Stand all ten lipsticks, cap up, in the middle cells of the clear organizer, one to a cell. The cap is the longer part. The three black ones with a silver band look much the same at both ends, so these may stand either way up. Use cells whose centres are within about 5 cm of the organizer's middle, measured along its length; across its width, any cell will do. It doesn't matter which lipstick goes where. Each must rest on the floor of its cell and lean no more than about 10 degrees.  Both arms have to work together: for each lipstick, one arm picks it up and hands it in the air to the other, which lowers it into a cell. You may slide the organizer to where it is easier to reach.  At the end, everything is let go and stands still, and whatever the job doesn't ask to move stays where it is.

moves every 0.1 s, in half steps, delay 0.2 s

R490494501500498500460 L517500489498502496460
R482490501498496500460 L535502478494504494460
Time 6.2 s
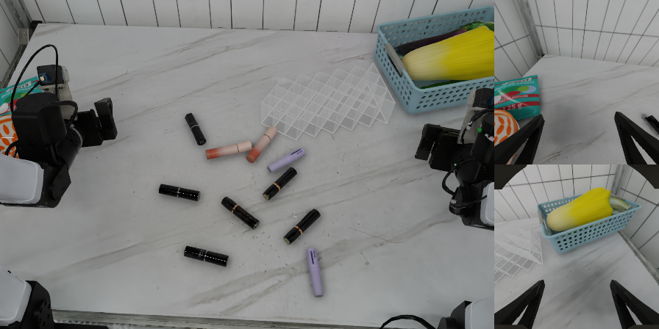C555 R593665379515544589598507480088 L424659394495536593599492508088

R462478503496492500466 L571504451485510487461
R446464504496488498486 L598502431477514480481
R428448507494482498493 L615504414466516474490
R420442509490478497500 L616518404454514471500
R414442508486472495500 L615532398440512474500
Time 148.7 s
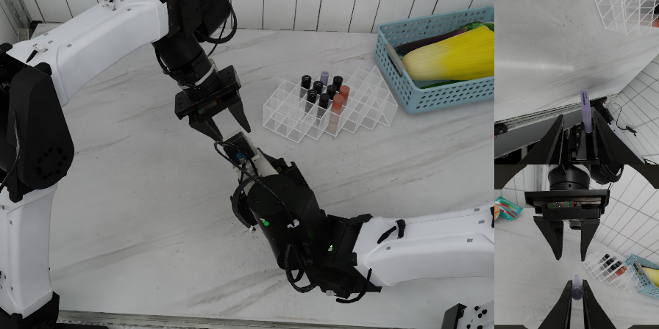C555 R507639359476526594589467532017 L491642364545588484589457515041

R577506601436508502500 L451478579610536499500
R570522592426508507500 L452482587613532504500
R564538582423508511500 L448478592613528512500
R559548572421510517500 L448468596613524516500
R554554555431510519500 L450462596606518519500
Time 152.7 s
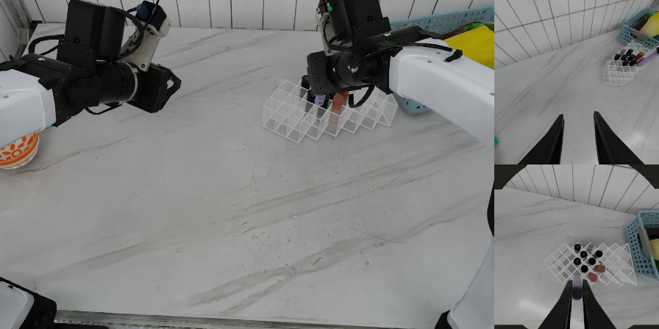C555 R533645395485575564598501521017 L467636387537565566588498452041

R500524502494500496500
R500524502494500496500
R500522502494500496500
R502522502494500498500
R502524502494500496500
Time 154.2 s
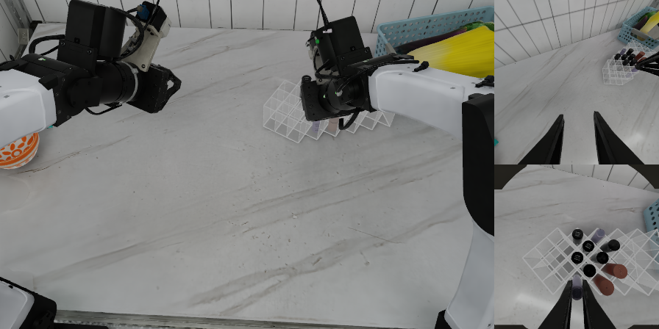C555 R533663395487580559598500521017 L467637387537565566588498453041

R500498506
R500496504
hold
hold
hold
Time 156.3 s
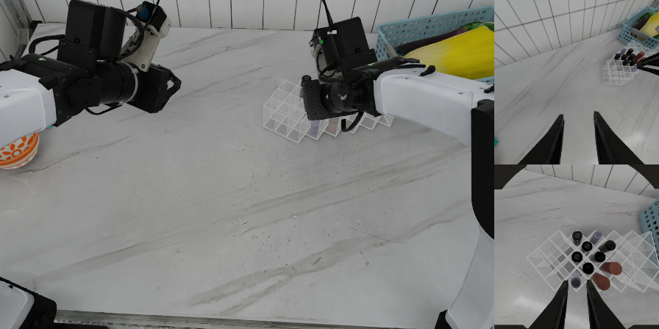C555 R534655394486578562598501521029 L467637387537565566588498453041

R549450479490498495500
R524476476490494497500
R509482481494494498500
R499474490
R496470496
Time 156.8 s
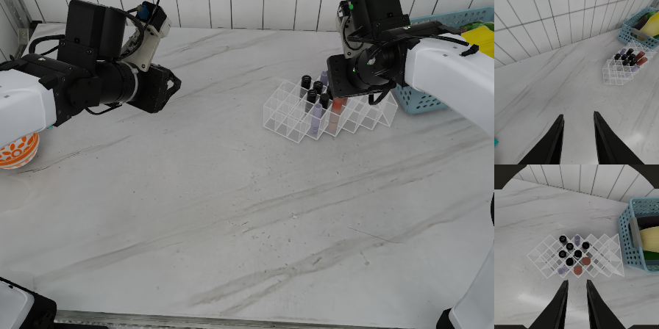C555 R543647393489581558598500519029 L467637387537565566588498453041

R498468498504496502500
R498466498506496502500
R498468500506498502500
R498474500
R498486502
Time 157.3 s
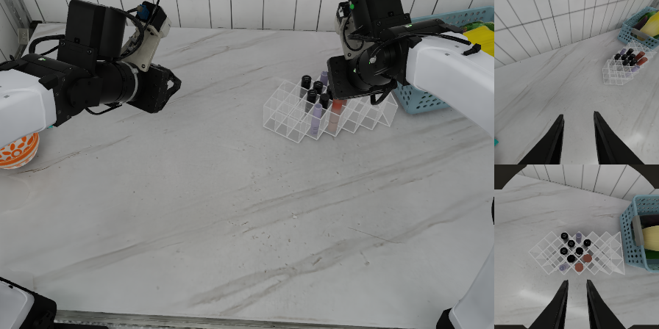C555 R542645392488581558598500520029 L467637387537565566588498453041

hold
R500508500
R500506500
R500506500
R500506500
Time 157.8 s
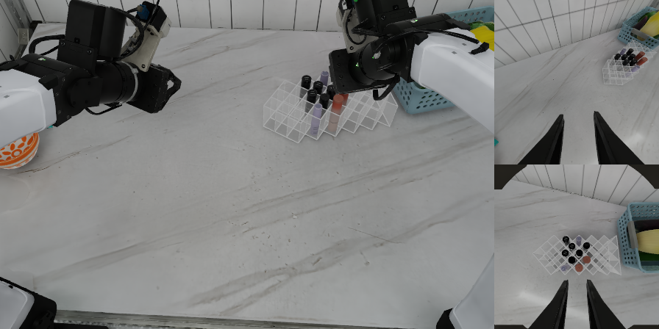C555 R542642392487579559598500521029 L467637387537565566588498453041

R500506500
R502506500
R502506500
R500506500
R500506500
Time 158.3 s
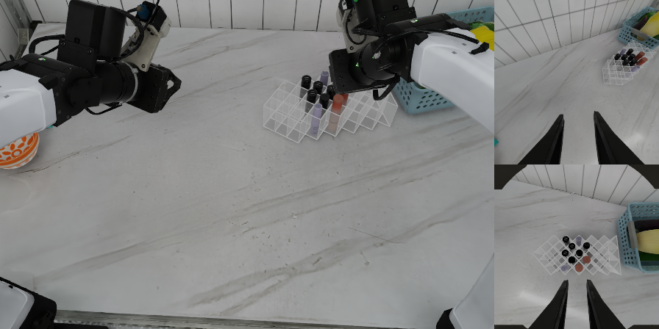C555 R542642392487579559598500521029 L467637387537565566588498453041

R500506500
R502506500
R500506500
R500506500
R500506500
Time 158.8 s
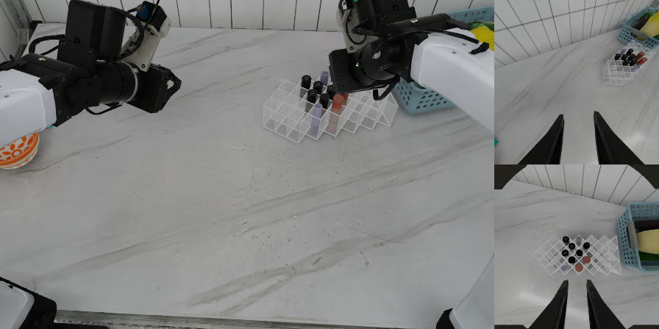C555 R542642392487579559598500521029 L467637387537565566588498453041

R500506500
R500506500
R500504500
R500504500
done
